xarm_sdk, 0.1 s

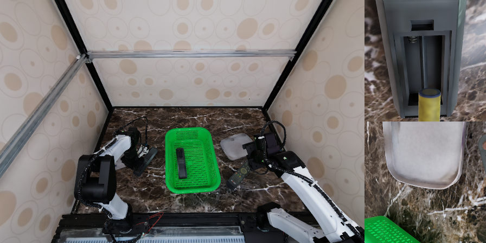R 253 -255 191, 58 4 -81, -77 -29 -57, 72. L 243 299 65, -11 4 -99, -51 -86 2, 9. Camera -129 65 881, 65 -1 -76, -1 -100 1
right.set_servo_cartesian([253.2, -255.4, 190.7, -145.2, -8.2, -74.9])
right.set_gripper_position(655)
left.set_servo_cartesian([243.3, 298.8, 64.6, 178.6, 6.4, -31.0])
left.set_gripper_position(82)

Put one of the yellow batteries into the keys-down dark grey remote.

right.set_servo_cartesian([253.3, -255.3, 190.8, -145.2, -8.2, -74.8])
left.set_servo_cartesian([250.1, 300.1, 67.3, 181.5, 3.6, -28.2])
left.set_gripper_position(0)
